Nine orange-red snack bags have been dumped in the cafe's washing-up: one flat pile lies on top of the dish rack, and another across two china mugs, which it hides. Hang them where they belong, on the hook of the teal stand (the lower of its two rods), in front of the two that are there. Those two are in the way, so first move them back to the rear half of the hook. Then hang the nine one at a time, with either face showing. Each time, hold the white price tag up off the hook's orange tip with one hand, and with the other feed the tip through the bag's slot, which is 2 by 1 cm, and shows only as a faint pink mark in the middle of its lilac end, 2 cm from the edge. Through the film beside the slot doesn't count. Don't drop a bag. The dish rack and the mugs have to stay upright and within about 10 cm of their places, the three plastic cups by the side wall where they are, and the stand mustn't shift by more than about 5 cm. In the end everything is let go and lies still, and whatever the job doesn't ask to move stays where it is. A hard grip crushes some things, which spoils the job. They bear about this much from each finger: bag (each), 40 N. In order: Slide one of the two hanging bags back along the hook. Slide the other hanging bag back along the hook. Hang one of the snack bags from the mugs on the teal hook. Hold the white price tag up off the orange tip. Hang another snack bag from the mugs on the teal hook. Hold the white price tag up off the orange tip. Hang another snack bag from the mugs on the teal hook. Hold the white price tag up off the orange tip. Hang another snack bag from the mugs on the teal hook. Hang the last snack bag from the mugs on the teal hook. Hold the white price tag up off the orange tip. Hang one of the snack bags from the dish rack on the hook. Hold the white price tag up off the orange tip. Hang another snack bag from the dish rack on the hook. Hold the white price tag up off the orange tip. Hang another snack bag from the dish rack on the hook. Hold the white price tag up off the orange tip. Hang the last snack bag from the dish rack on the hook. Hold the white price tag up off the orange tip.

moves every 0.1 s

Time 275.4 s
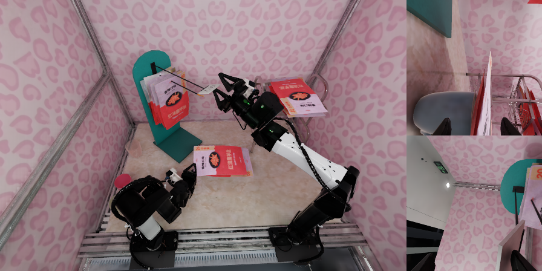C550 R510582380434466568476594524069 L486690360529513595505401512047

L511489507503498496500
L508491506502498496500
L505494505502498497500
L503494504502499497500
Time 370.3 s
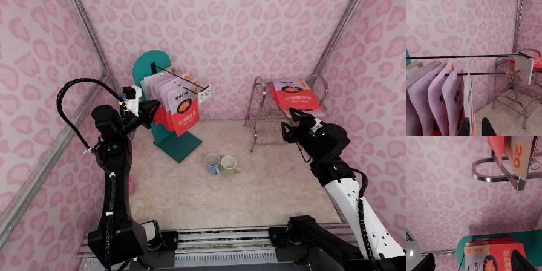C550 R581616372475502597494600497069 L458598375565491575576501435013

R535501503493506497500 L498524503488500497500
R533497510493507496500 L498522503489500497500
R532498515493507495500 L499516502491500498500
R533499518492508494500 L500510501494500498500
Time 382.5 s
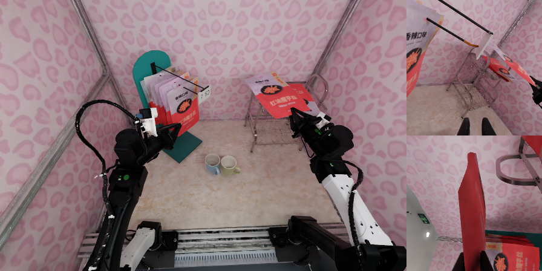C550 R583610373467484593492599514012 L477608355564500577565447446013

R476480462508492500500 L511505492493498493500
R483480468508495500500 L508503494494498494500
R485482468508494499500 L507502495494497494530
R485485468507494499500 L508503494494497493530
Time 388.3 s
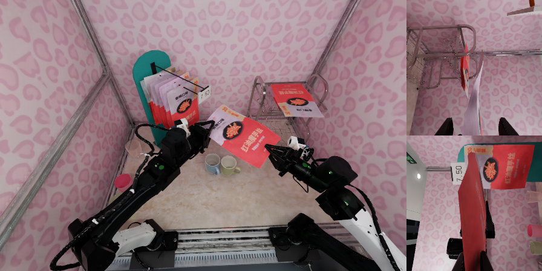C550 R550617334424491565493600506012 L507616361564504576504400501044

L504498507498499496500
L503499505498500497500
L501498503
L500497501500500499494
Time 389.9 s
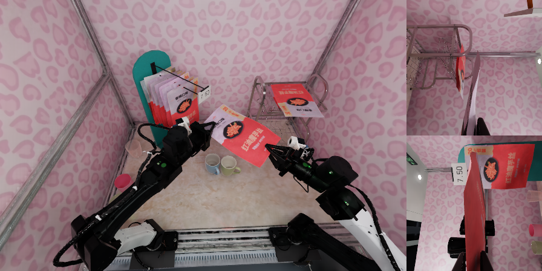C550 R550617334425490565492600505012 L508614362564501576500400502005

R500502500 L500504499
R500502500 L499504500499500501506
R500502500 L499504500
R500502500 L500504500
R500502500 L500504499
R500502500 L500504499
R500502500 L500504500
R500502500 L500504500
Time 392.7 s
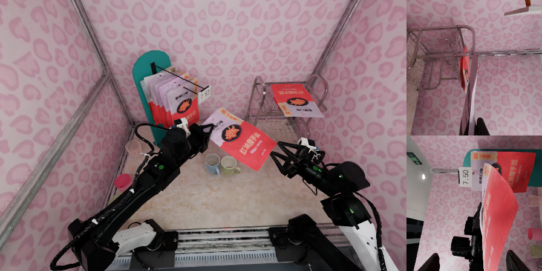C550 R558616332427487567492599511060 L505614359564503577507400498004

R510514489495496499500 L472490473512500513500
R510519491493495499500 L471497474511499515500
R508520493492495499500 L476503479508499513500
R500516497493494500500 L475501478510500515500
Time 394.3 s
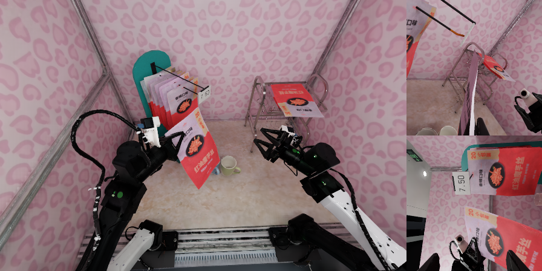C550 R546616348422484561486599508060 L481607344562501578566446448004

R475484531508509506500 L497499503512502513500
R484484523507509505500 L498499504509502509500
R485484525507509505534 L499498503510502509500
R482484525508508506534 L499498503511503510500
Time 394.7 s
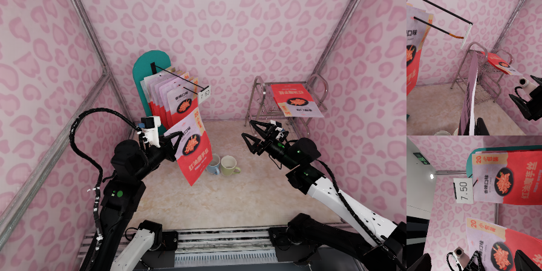C550 R538616355425479563483598511076 L479607345562501578571457444004

R475480527509507507518 L497497505513502511500
R480486523507506505500 L498497505511502509500
R481486523506507505500 L499497504511502509500
R480483523508507506500 L498498504511502510500
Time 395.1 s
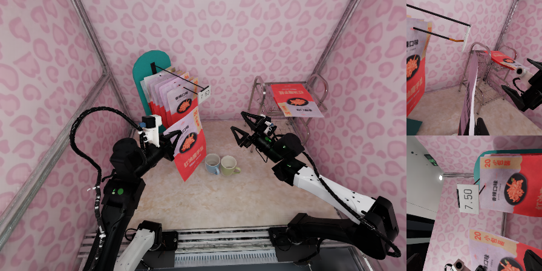C550 R528612364429470563476595519093 L478607346563501578574471440004

R472482526508506507500 L497498505512501511500
R478490522505506505500 L497498505511501509500
R481492521504506504500 L499498504509502507500
R485489517505506504500 L499499503508502506500
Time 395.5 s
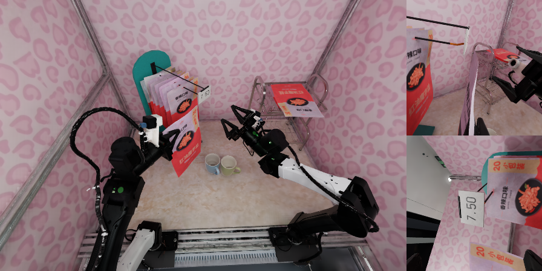C550 R520609370432462563471592525093 L477607347563500577576484438004

R484488517505505504500 L500499503506501505500
R484495516503504502500 L500499503505501504500
R486499514501504501500 L500499503505501503500
R488499512501504500500 L499499502504501502500
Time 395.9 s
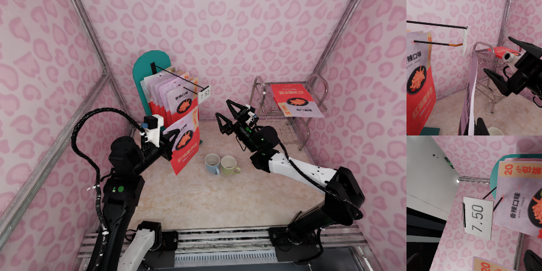C550 R515606374435455562467589531093 L477607347564500577576489436004

R490500510500503500500 L499498502504500501500
R490502510500503499500 L499499502503500501500
R491504509499503499500 L500499502503501501500
R490505509499503498500 L499499502
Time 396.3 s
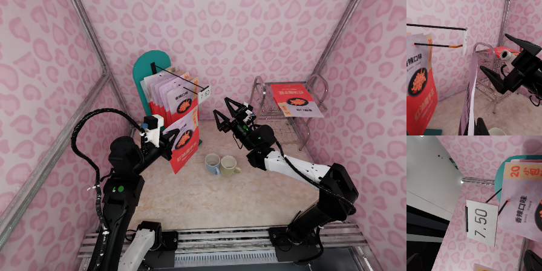C550 R514605376437452561465588533093 L477607348564499577576492436004

R489505510498503498500 L499499502
R490505509498503498500
R492506508498502497500
R494508506497502497500
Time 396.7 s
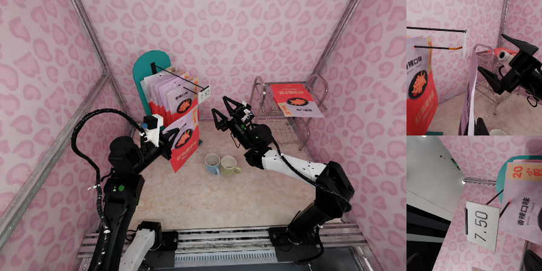C550 R512604377438451561464587534093 L477607348565498576576493435004

R494508506497502497500
R494508506497502496500
R494508506497502496500
R495509506497502496500
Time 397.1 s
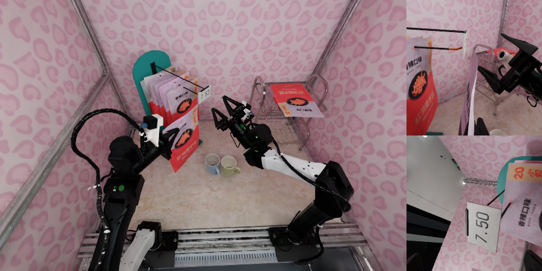C550 R512604377438450561465587535093 L477606348565498576576493435004

R495510505496501497500
R496508504497501497500
R498505502
hold
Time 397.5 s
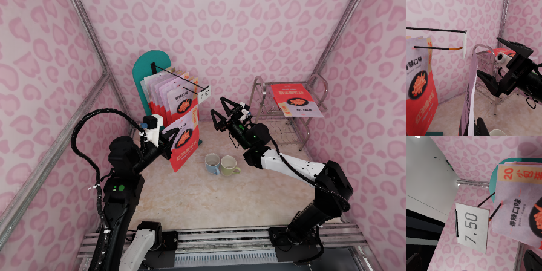C550 R511606379438454563468589532093 L477607348565498576576493435004

hold
R501498499
R501498499
R501497499
R501497499
R501497499
R501498499
R501498499
R501498499
R501498499
R501498499
R501498499
R501498499
R501498499
hold
R495498506
R489498513501500501500
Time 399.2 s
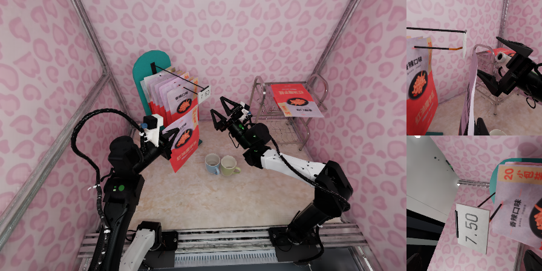C550 R510605379438453563468589533093 L477607348565498576576493435004

R484499519
R480507523500500500500
R479510523
R479508523
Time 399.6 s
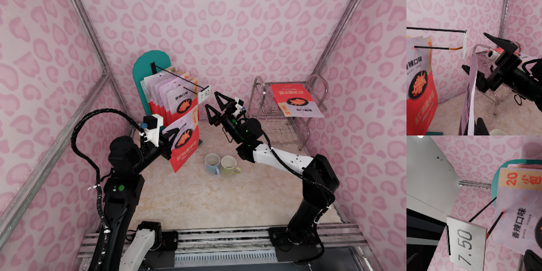C550 R505604385439452562466587535093 L477607348565498576576493435004

R486495515501499502500
R493485507503499503500
R497478502504499504500
R499474501505500505500
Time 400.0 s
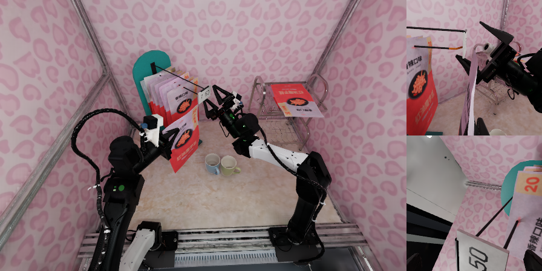C550 R503596387441445559462584540093 L477607348565498576576493435004

R498475502505500505500
R497479503504500504500
R504482496503500503500
R513482487503500503500
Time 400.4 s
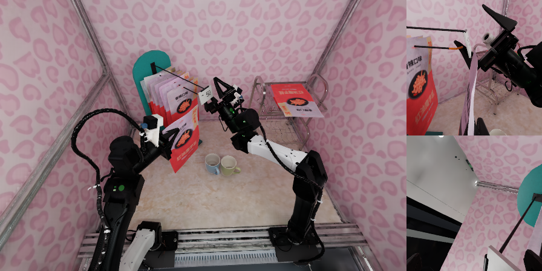C550 R503589387444440557459580544093 L477607348565498576576493435004

R511490488
R515490484
R516489483
R515492483
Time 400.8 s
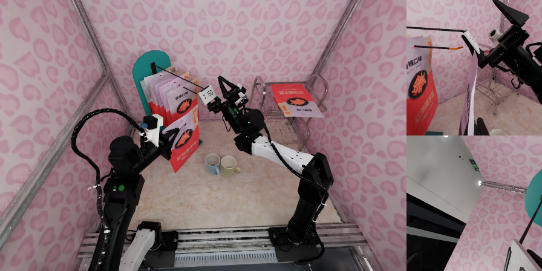C550 R507586383445438556457578545093 L477607348565498576576493435004

R511495488
R509496490493500495494
R510492489487500490494
R507491491482500485488
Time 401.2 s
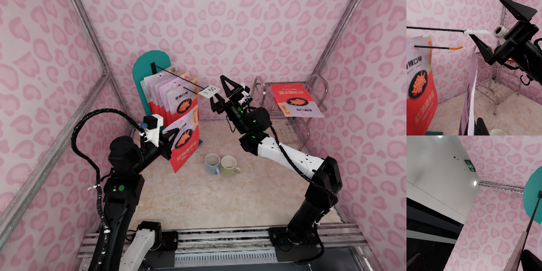C550 R509583381442444559461583541086 L477607348565498576576493435004

R503491493480500483488
R497499500482499484488
R491515506483499484490
R489528510485500486493
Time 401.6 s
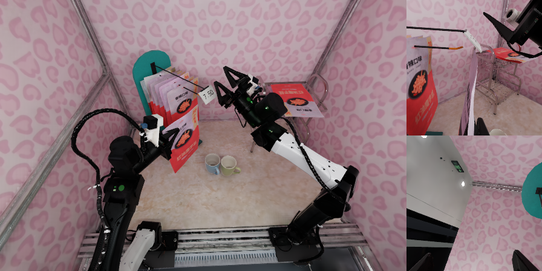C550 R511576378437456564469590531070 L477607348565498576576493435004

R491528509488500489500
R494520505493500493500
R496511502496500496500
R498506501498500497500
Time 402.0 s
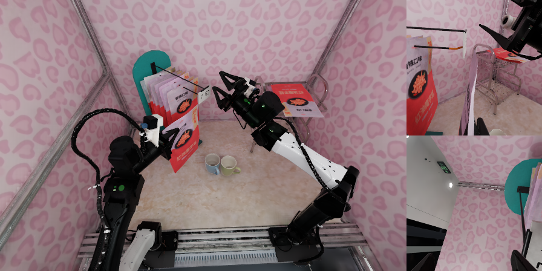C550 R510581380435465567475593525069 L477607348565498576576493435004

R498505500498500498500
R498504500
hold
hold
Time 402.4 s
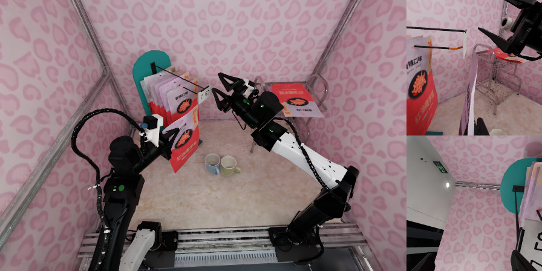C550 R509582380434467567477594523069 L477607348565498576576493435004

hold
R501499499
R501499499
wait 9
R501512500
R501526500
R496537505501500501500
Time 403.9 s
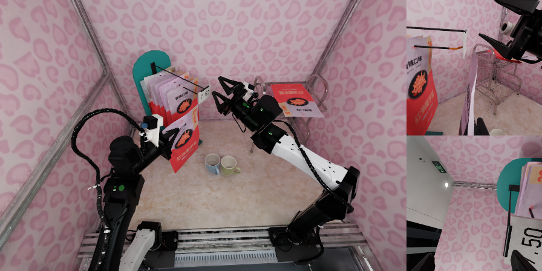C550 R509587380434468568477595523069 L477607348565498576576493435004

R491536509503500503500
R493522508504500504500
R496520505503500503500
R498525502500500500500
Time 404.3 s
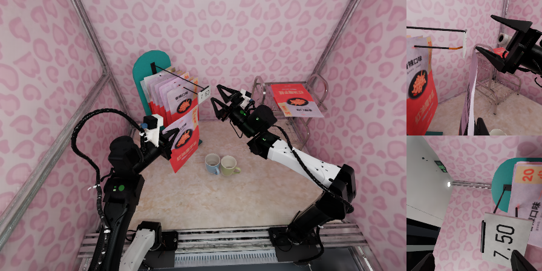C550 R509594380434464567475593525069 L477607348565498576576493435004

R499529501498500498500
R499520501
R503511498502500502500
R506504496505500505500
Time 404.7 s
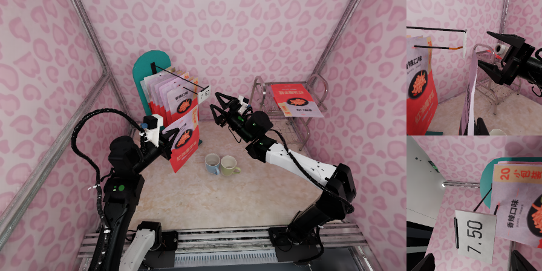C550 R508602380434467567477594523069 L477607348565498576576493435004

R506507496505500505500
R505504498504500505500
R506502498505500506525
R507503499506500506525
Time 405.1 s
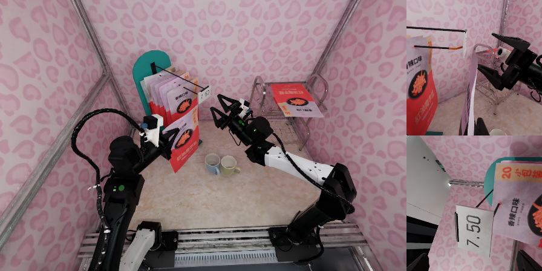C550 R509603379435461566473592528086 L477607348565498576576493435004

R506508500506500507514
R506509501505500506500
R503509503503500505500
R500510506
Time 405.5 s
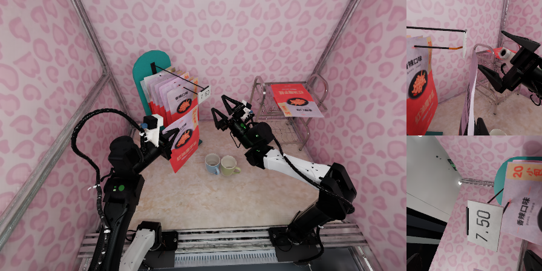C550 R512602376438453562467588534093 L477607348565498576576493435004

R498512508
R497516510
R496518511496500499500
R495519512496500498500
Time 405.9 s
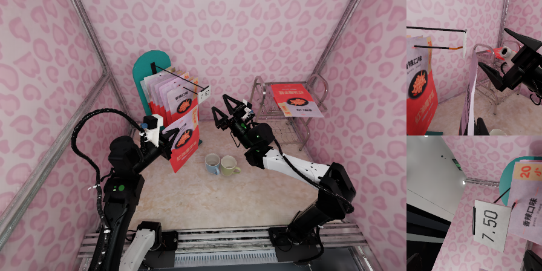C550 R512602376439451562466587536093 L477607348565498576576493435004

R496518511496500498500
R498512508497500499500
R501504503
hold
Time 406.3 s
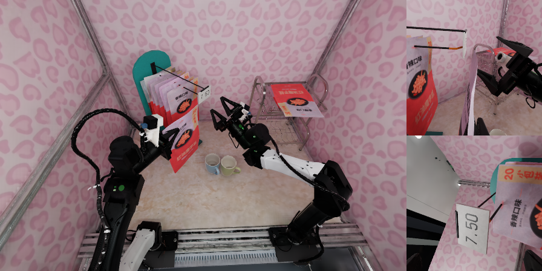C550 R511606379438454563467589533093 L477607348565498576576493435004

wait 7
R495499506
R489499512
R483498518
R481496521
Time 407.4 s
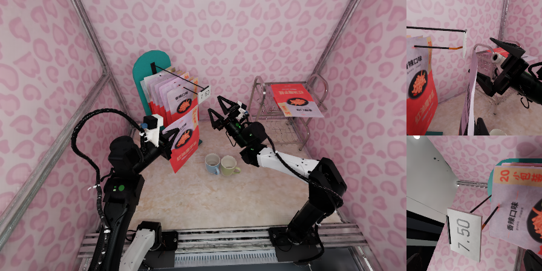C550 R508607382438454563467589532093 L477607348565498576576493435004

R481495521502500501500
R481494520
R487484513504500503500
R494474506505500504500
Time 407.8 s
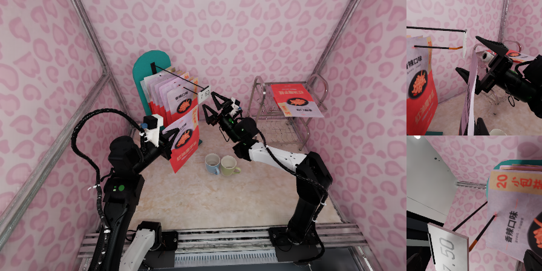C550 R502606388439452563466588534093 L477607348565498576576493435004

R499464499507500506500
R501459497508500507500
R500461498508500506500
R498465500507500506500
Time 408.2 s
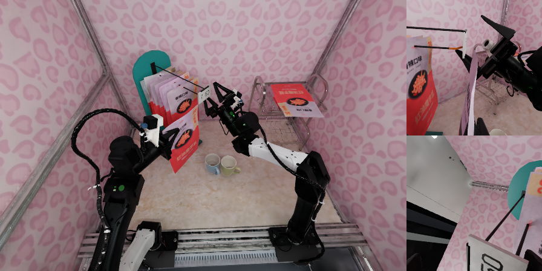C550 R503594387442443558460582541093 L477607348565498576576493435004

R504473494505500504500
R511479487503500502500
R512482486503500502500
R516479481503500502500
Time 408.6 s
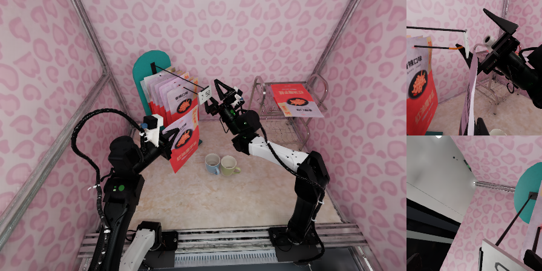C550 R504591386443441558459581542093 L477607348565498576576493435004

R517477479503500502500
R517479479503500502500
R514481483503500502500
R512482485496500496494
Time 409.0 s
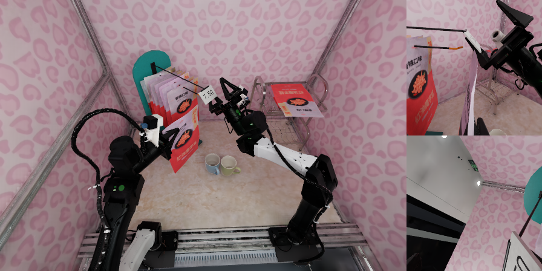C550 R508587382444439557458579543092 L477607348565498576576493435004

R510483486489500491494
R507485490484500485488
R502486493481500482488
R498491499484500484488
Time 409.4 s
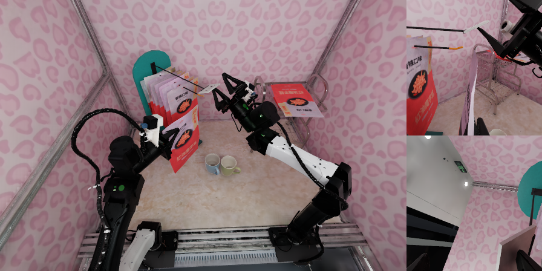C550 R511580379439452563466588534077 L477607348565498576576493435004

R495502501486500485490
R494511502489500488493
R495510501493500491500
R499501497497500495500
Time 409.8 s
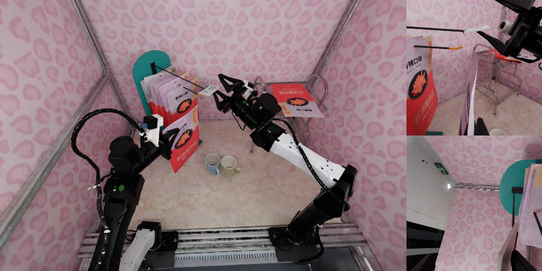C550 R509584381435467568475594522069 L477607348565498576576493435004

R501493495
R502488493
R503486493
R503487493503500500500
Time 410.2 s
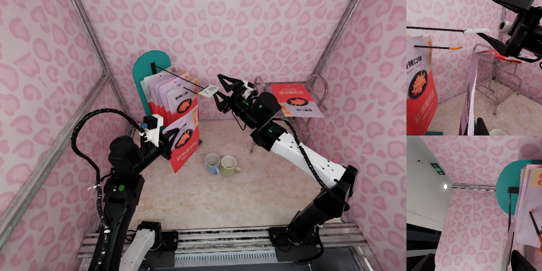C550 R509584381434468568477595522069 L477607348565498576576493435004

R502490494
R502494495
R501494495
R501495496
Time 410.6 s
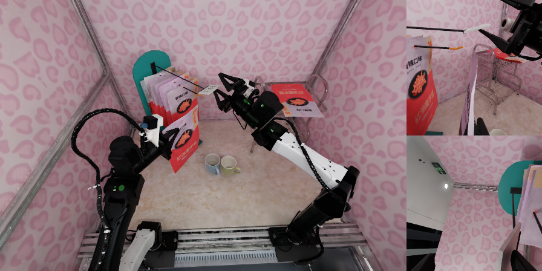C550 R510583381434468568477595523069 L477607348565498576576493435004

R500497497
hold
R498501499
R498501500
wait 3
L510501511
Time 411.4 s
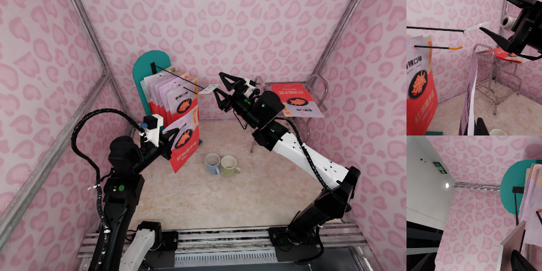C550 R510582380434467568477594523069 L477607348565498576576493435004

L520502523
L520500524
L521498530
L519493531504496500500
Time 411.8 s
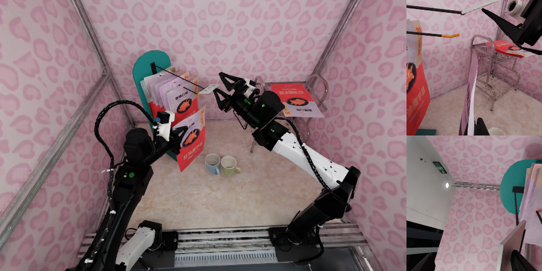C550 R510582380434467568477594523069 L484613357566505575575489435004

L515482522508496499500
L520477523509498498500
L520472525510498498500
L517469522511498497500
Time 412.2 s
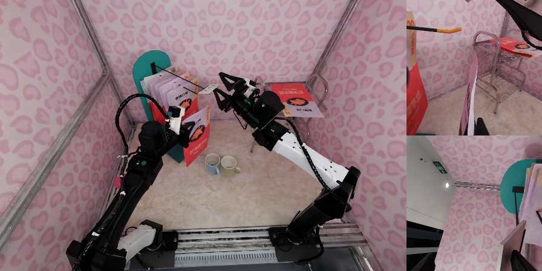C550 R510582380434467568477594523069 L491616366565507575576489436004

L516469522511498497500
L512468519510498497500
L512466518510499497500
L511466515510500497500
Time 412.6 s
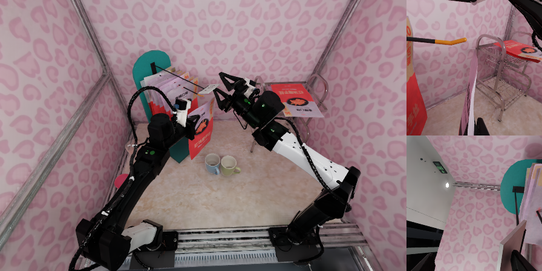C550 R510582380434467568477594524069 L495615374564506577577489437004

L509469510510500498500
L507465511509500498500
L504461513509500498500
L503463509508501498500
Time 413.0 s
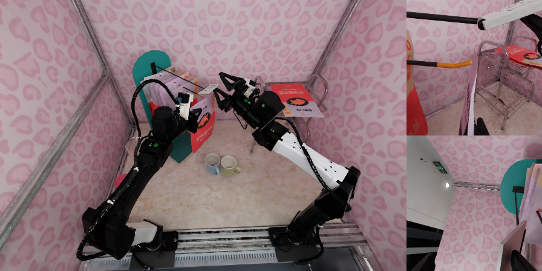C550 R510582380434467568477594524069 L497610380564504577577491437004

L501472502507501498500
L500480497505501499500
L500483496505501499500
L500483496505501499500
L500483496505501499500
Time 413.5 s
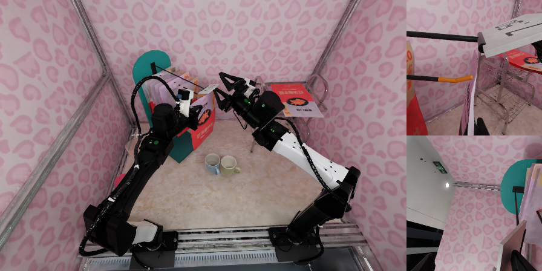C550 R510582380434467568477594524069 L498608380564502577577491436004

L500484496505501499500
L500487497504500499500
L500492498
L500494499
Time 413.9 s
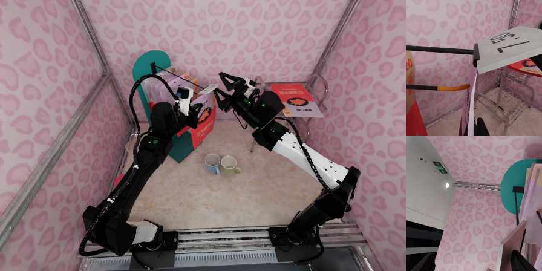C550 R510582380434467568477594524069 L498606380564500577576492436004

L500495499
L500495499
L500496499
L500497499
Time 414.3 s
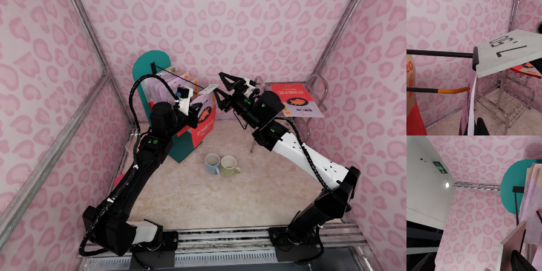C550 R510582380434467568477594524069 L498605380564499577576493436004

L500498499
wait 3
L499499500
L498499500
L496499502
L494499503500498500500
L491500505
L488501506500497500500
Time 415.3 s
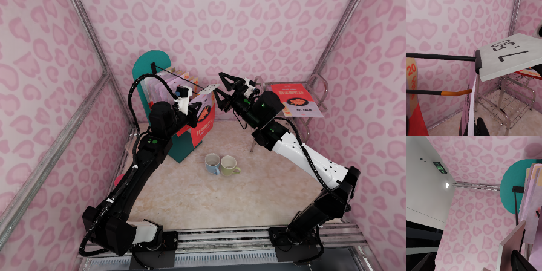C550 R510582380434467568477594523069 L496604380563499577577493437004

L488502507
L490504508
L490505509
L491505509
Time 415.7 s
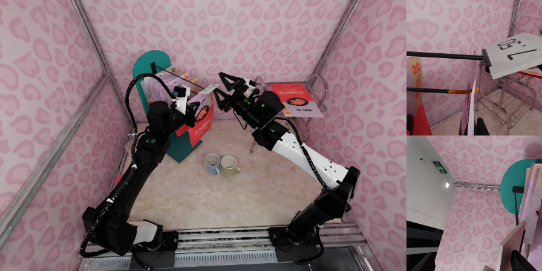C550 R510582380434467568477594523069 L495604381564499577577493436004

L490505511500499500500
L489505513500500500500
L488506514
L491505512
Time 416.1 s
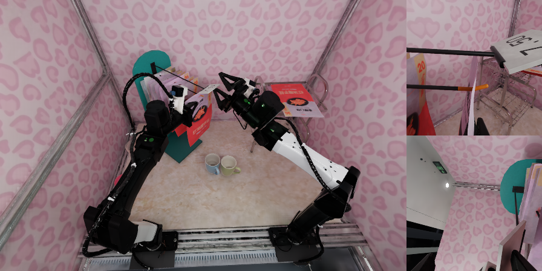C550 R510582380434467568477594523069 L492605382565499576576493436004

L495503509
L498503506
L498503506
L499503506
L499503506
L499503505
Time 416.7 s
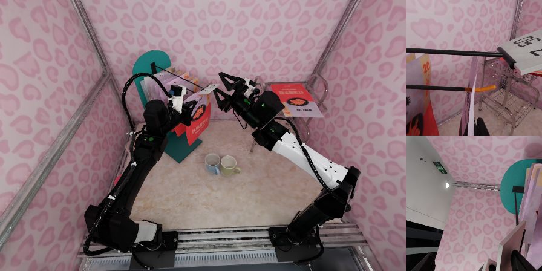C550 R510582380434467568477594523069 L492605384564499577577494436004

L499503504
L499502502
L500502501
L500502500
